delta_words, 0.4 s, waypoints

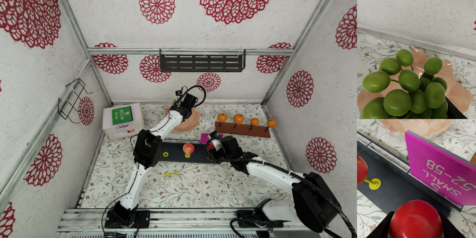R 186 792 429, -37 70 60, 85 0 53, 56. L 15 745 682, -11 64 76, 97 -9 23, 59. Camera 894, 0 78 63, 100 0 0

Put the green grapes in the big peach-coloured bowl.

R right 0 close 5 L left 4 down 68 away 39 tipaway 5 cw 7 tipleft 6 close 10
